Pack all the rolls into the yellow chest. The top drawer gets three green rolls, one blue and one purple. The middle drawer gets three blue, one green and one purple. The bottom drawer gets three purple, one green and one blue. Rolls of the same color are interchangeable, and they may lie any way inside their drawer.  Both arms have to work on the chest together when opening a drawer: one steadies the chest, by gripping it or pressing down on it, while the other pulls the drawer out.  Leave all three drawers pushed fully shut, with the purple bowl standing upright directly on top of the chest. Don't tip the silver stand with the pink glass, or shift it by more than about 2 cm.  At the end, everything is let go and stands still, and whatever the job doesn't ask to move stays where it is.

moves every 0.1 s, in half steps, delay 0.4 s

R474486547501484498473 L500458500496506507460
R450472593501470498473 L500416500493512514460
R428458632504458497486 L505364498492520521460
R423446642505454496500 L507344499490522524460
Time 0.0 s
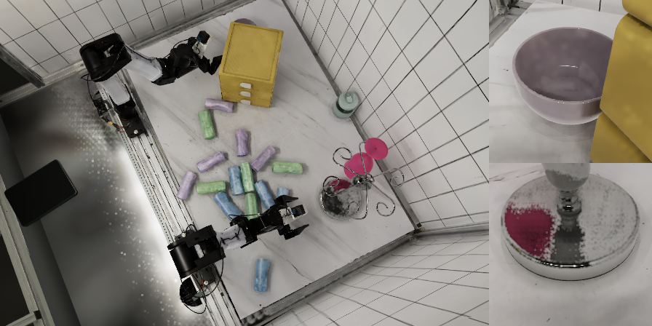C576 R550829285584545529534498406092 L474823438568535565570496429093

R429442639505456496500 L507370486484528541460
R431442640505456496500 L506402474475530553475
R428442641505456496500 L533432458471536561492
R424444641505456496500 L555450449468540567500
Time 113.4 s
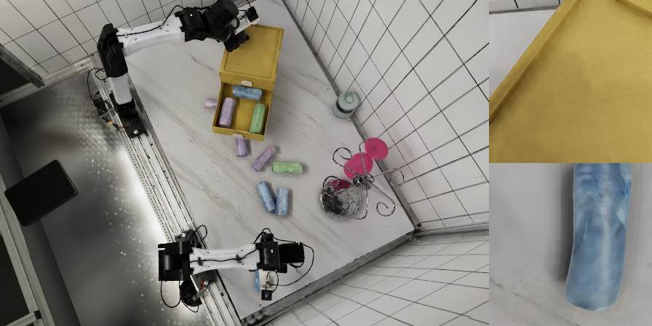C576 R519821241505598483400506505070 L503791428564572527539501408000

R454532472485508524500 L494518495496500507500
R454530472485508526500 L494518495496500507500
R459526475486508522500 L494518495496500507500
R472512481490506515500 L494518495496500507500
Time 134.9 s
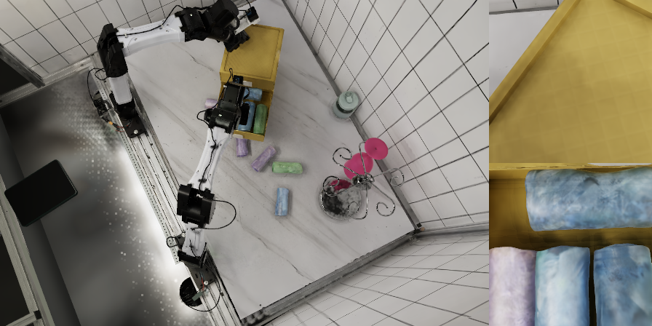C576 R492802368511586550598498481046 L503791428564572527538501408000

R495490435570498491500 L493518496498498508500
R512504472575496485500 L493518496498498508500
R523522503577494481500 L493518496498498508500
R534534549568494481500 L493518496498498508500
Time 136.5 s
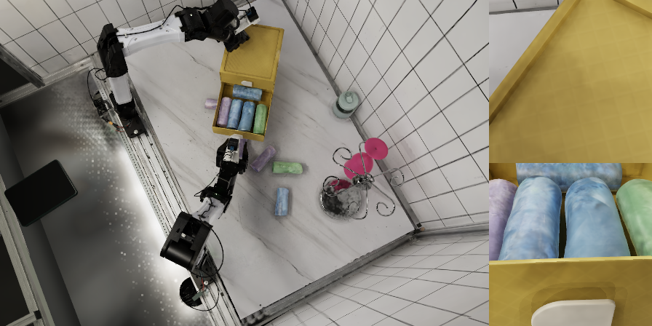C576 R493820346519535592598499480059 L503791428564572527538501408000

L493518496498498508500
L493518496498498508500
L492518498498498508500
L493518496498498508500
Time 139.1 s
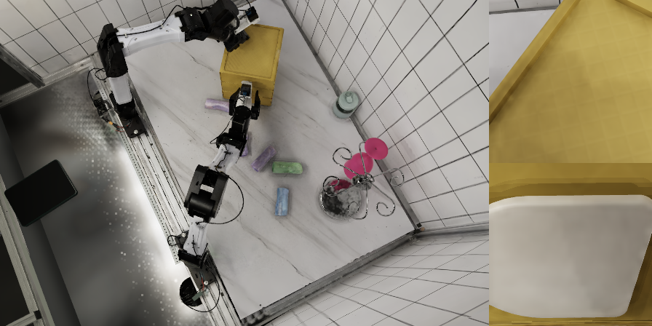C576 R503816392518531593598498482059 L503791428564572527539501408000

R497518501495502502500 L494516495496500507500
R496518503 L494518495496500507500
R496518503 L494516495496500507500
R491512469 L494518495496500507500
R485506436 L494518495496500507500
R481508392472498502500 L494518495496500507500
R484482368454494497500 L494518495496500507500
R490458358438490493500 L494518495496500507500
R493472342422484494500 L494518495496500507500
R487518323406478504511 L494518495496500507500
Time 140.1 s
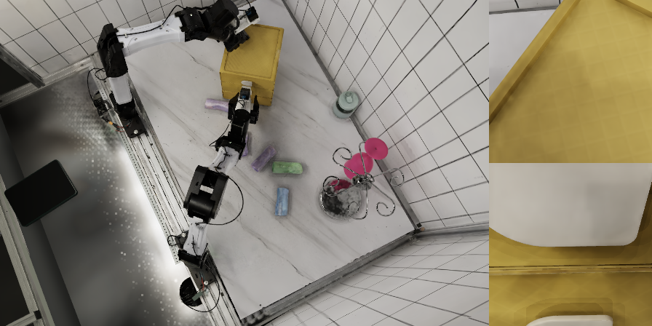C576 R501824385517540590598500482059 L503791428564572527539501408000

R481546313394472513511 L494518495496500507500
R473576329402470520506 L494518495496500507500
R468586347413472521500 L494518495496500507500
R465582392439478518500 L494518495496500507500
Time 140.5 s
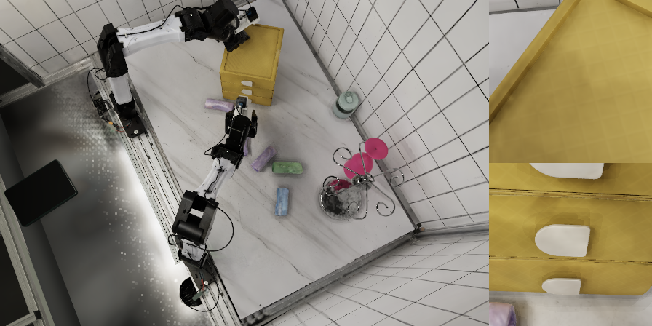C576 R501813370516557581599492486062 L503791428564572527539501408000

R469572433460484513500 L494518495496500507500
R478548460477490511500 L494518495496500507500
R486524475487494507500 L494518495496500507500
R489514478491496504500 L494518495496500507500
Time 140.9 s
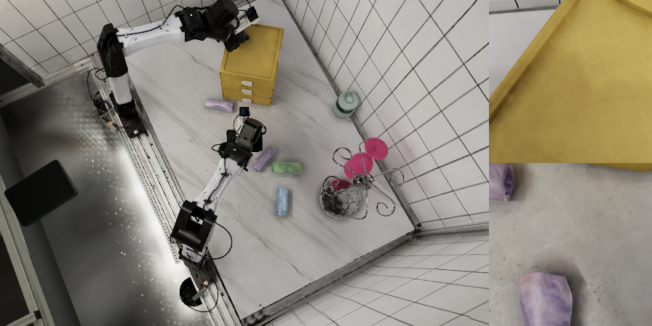C576 R501819350506585553600494499070 L503791428564572527539501408000

R488512480493496505500 L494518495496500507500
R489512481493496505500 L494518495496500507500
R489512481493496505500 L494518495496500507500
R489512481493496505500 L494518495496500507500
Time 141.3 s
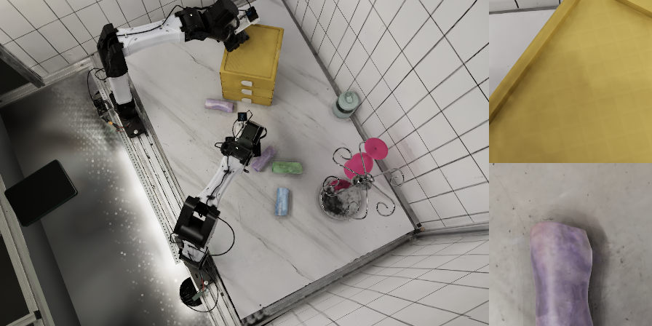C576 R499825346501590544600497503070 L503791428564572527539501408000

R492510485494498504500 L494518495496500507500
R495508488 L494518495496500507500
R497506492 L494518495496500507500
R500504496 L494518495496500507500
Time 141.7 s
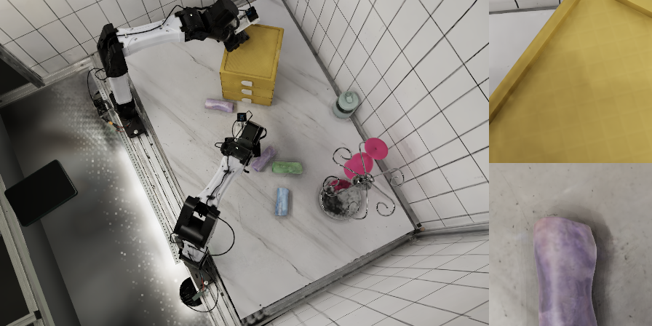C576 R498826346500591542600498504070 L503791428564572527539501408000

L494518495496500507500
L494516495496500507500
L494518495496500507500
L494516495496500507500
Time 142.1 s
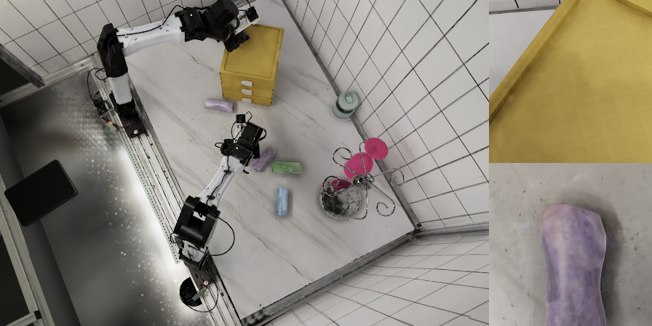C576 R497827344498592540600500505070 L503791428564572527539501408000

R501528512500498500500 L494518495496500507500
R500556522500496500500 L494518495496500507500
R501572530501494498500 L494518495496500507500
R499582538503494499500 L494518495496500507500
R500574545506496496500 L494518495496500507500
R501544541509498496500 L494518495496500507500
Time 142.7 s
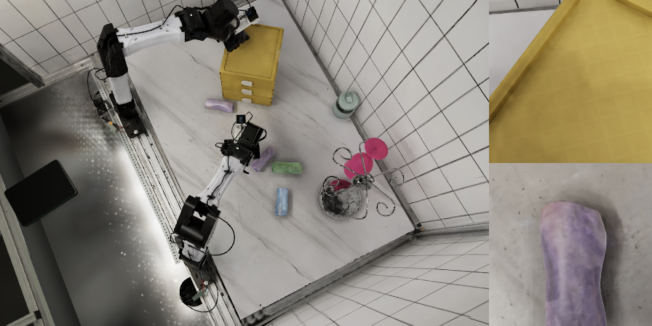C576 R498828344498592540600500505070 L503791428564572527539501408000

R499536538509498496500 L494518495496500507500
R498532535509498496500 L494518495496500507500
R496536529506498496460 L494518495496500507500
R494540520504498497460 L494518495496500507500
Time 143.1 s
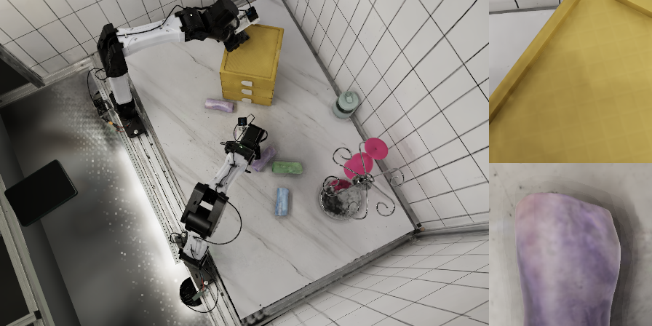C576 R498842346496593537600502506070 L503791428564572527539501408000

R489530512502498501463 L494516495496500507500
R489530503497500501482 L494518495496500507500
R488492501497500501483 L494518495496500507500
R487454498495500502484 L494518495496500507500
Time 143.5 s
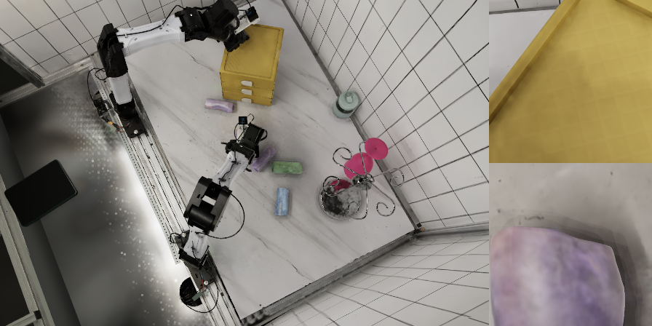C576 R499846350498591540600499507042 L503791428564572527539501408000

R487416498495500502484 L494518495496500507500
R490380502 L494518495496500507500
R493388510 L494518495496500507500
R493414510506500496490 L494518495496500507500
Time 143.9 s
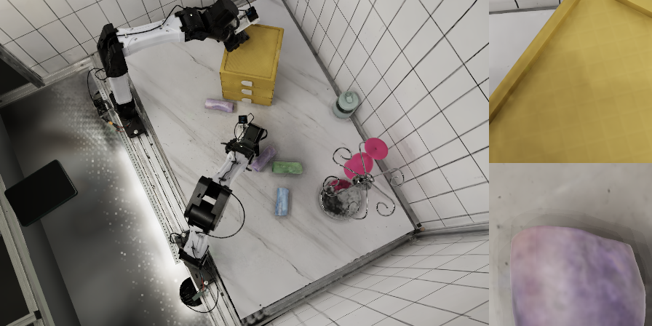C576 R499846351498591542600499507032 L503791428564572527539501408000

R491452504 L494518495496500507500
R491474504 L494518495496500507500
R494474508 L494518495496500507500
R495472513506500496490 L494518495496500507500
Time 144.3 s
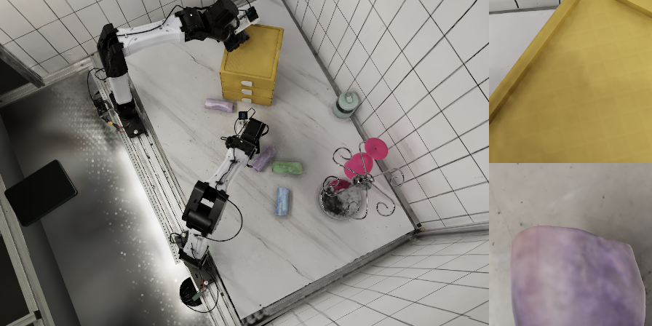C576 R499835351497592540600500507032 L503791428564572527539501408000

R497472514507500495490 L494518495496500507500
R502472514507500495490 L494518495496500507500
R506476510506502496490 L494518495496500507500
R508484506 L494518495496500507500
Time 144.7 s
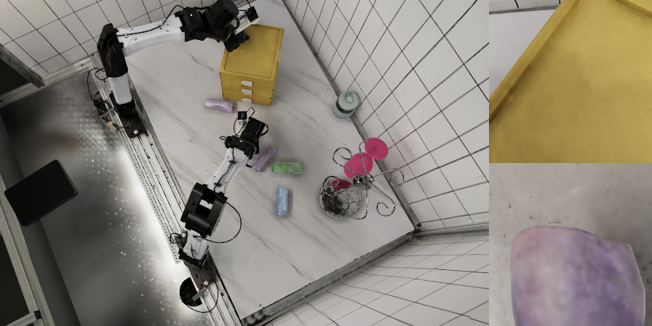C576 R498835349495593537600502508032 L503791428564572527539501408000

R504496500 L494518495496500507500
R504504497 L494518495496500507500
R502504496 L494518495496500507500
R501504498 L494518495496500507500
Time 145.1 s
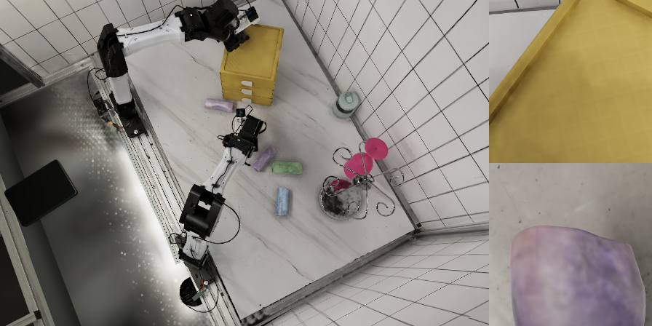C576 R497831351496592540600500508032 L503791428564572527539501408000

R501504498 L494518495496500507500
R501504498 L494518495496500507500
R501504498 L494518495496500507500
R501504498 L494518495496500507500
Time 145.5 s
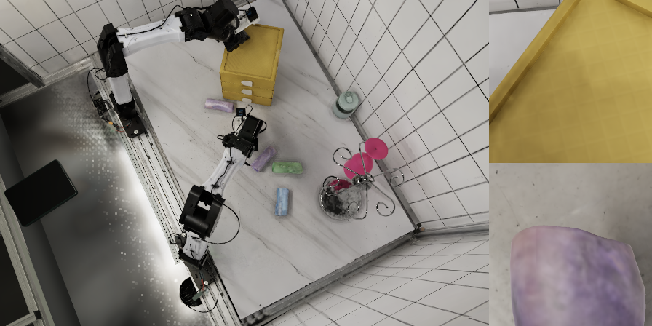C576 R498831352497591540600500507032 L503791428564572527539501408000

R499504497 L494518495496500507500
R498504499 L494518495496500507500
R454504490 L494518495496500507500
R410502483 L494518495496500507500
R371500477 L494518495496500507500
R359490482 L494518495496500507500
R372498486505504498490 L494518495496500507500
R384510486504508497490 L494516495496500507500
R422552489503510499490 L494518495496500507500
R457586496503510499490 L494518495496500507500
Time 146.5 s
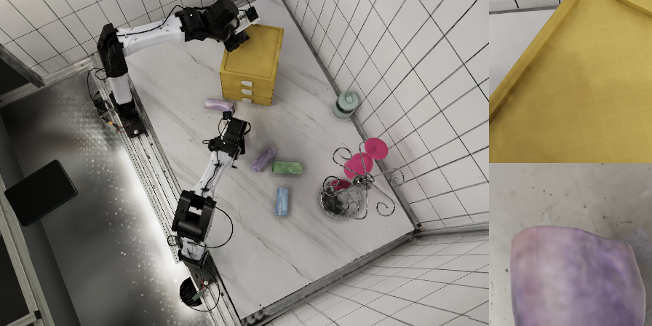C576 R483832348496592538599500510032 L503791428564572527539501408000

R492582503503510499490 L494518495496500507500
R505568512504508497490 L494516495496500507500
R505542516505504498490 L494518495496500507500
R503526511 L494518495496500507500
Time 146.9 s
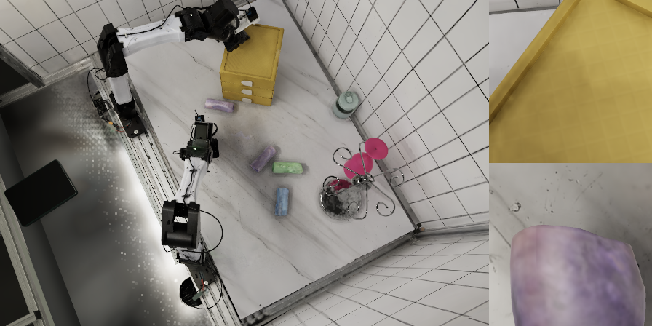C576 R463834345495592539599500512032 L503791428564572527539501408000

R502520505 L494518495496500507500
R502522501 L494518495496500507500
R502522496 L494518495496500507500
R503524495 L494518495496500507500
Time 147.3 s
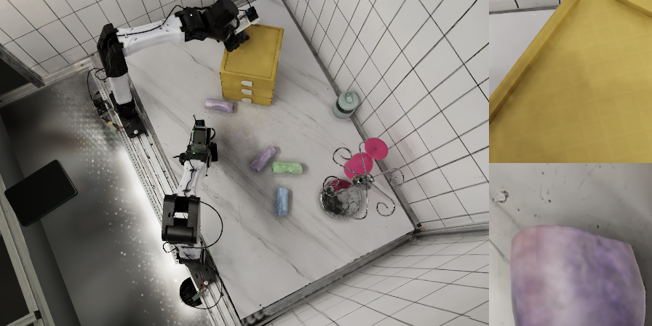C576 R463842345497591540600499509032 L503791428564572527539501408000

R501522494 L494518495496500507500
R500516496 L494518495496500507500
R501508498 L494518495496500507500
L494518495496500507500
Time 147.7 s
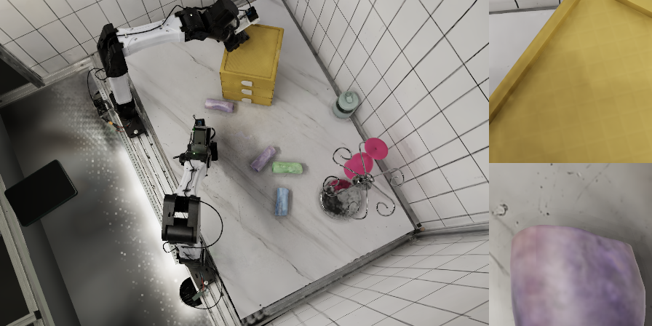C576 R463842346497591542600499508032 L503791428564572527539501408000

L494516495496500507500
L494518495496500507500
L494518495496500507500
R499500497498500499526 L494518495496500507500
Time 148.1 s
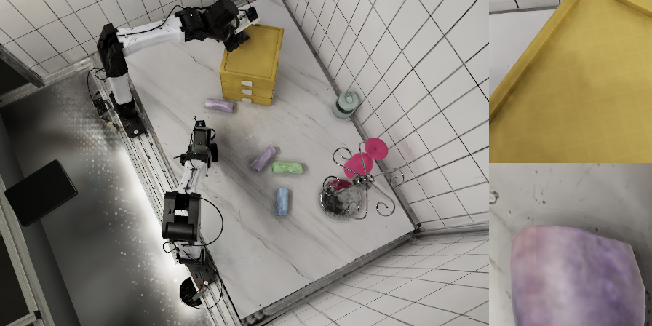C576 R463844346498591541600499508032 L503791428564572527539501408000

R498500499498500499526 L494518495496500507500
R501500498498500499519 L494518495496500507500
L494518495496500507500
L494518495496500507500
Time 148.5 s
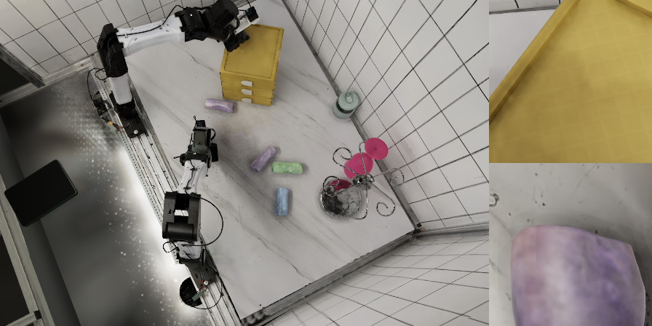C576 R463844346498591541600499508034 L503791428564572527539501408000

L494518495496500507500
R498446504499502502500 L494518495496500507500
R499394511499506502500 L494516495496500507500
R500382536502542510500 L494518495496500507500
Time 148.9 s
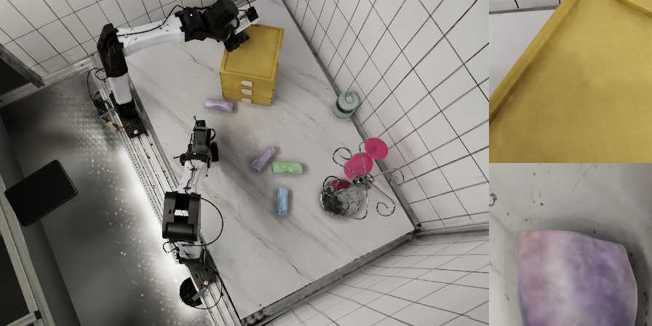C576 R463844346498591541600498508056 L503791428564572527539501408000

R500390552505580516500 L494518495496500507500
R497426555499608524500 L494518495496500507500
R498458553493624530500 L494518495496500507500
R503478555493632532506 L494518495496500507500
R507482553493636530506 L494518495496500507500
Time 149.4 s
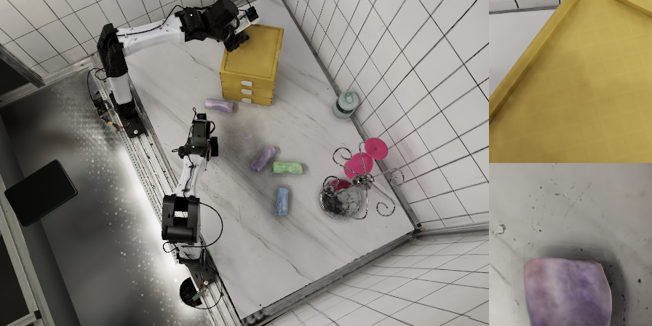C576 R464834350500591541600501498056 L503791428564572527539501408000

R507474553504638527500 L494518495496500507500
R508466556512640524500 L494518495496500507500
R508468551517640520500 L494518495496500507500
R509468552518640518500 L494518495496500507500
